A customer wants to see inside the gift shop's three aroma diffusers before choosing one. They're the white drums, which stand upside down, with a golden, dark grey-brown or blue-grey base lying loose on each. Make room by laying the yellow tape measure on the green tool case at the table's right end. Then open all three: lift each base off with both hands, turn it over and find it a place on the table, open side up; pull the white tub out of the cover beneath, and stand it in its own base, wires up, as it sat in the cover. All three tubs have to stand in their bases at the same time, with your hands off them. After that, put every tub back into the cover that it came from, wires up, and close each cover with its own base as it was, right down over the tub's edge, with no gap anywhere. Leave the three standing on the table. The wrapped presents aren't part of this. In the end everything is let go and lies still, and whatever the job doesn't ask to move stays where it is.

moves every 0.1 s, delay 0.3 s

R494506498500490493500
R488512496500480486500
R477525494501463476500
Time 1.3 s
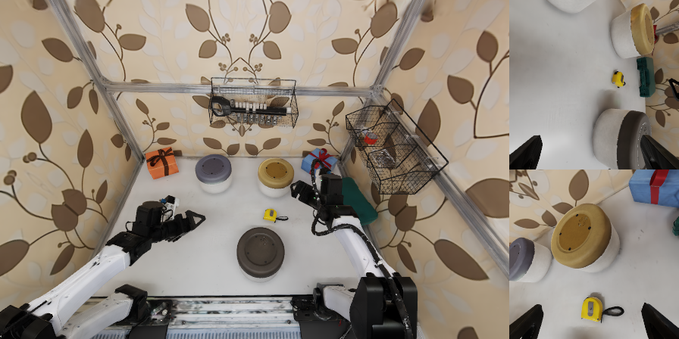C549 R549669371475560576586550489094 L449681341562559552568427502093

R468534493501449470500
R460539493505439469500
R455537493508433470500
R454534494512431476495
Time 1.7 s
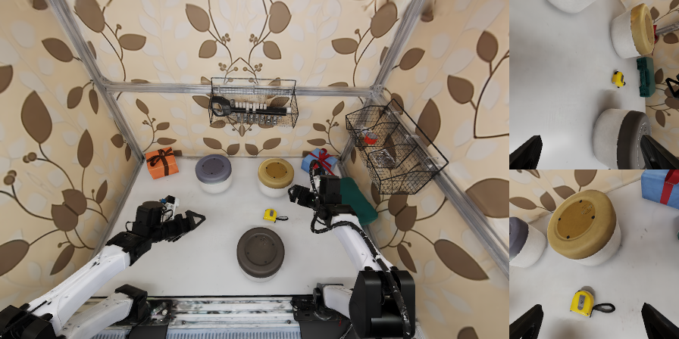C549 R547675371470565570593537505094 L449681341562559552568427502093

R454533495514430480495
R459531496514437487500
R462530495512444492500
R471520496508460497500
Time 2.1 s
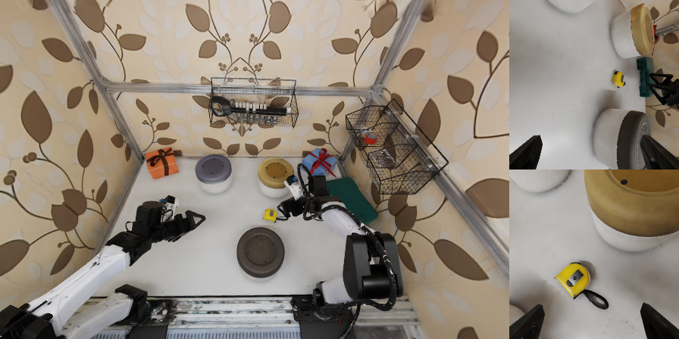C549 R535691369454576546579511560091 L449681341562559552568427502093

R478512498505474500500
R485502498503485502500
R489497498501491503500
R491496498500494503500
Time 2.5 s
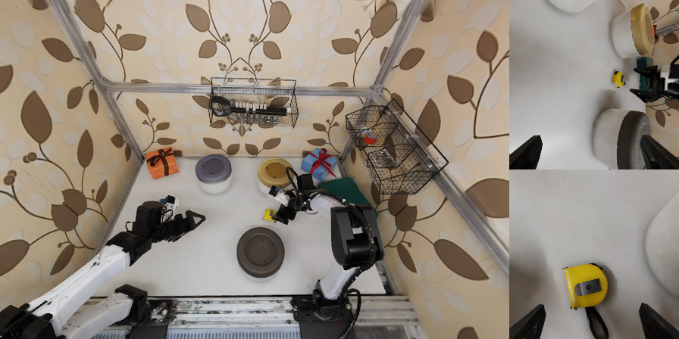C549 R526702368445579527542499591089 L449681341562559552568427502093

R491496497499496504500
R491497496498497504500
R492498496498497504500
R493498497498497503500
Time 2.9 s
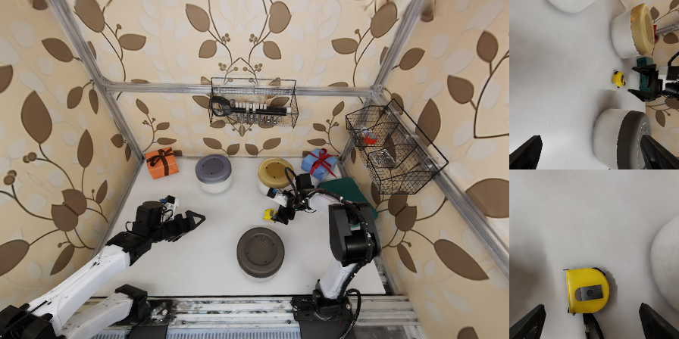C549 R525703369443578525535495594089 L449681341562559552568427502093

R495499498498498502500
R497499499
hold
hold
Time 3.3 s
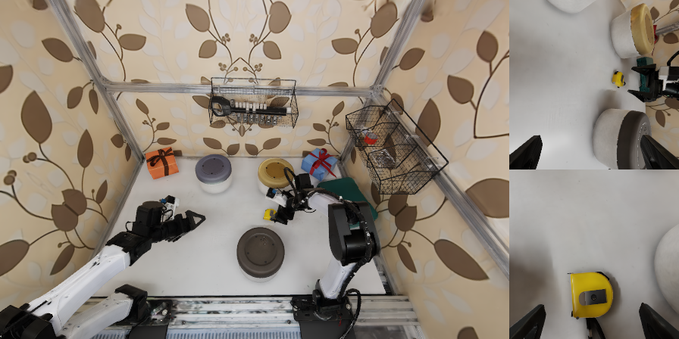C549 R524702368441577523533497594089 L449681341562559552568427502093

hold
hold
hold
R499504504502501500500
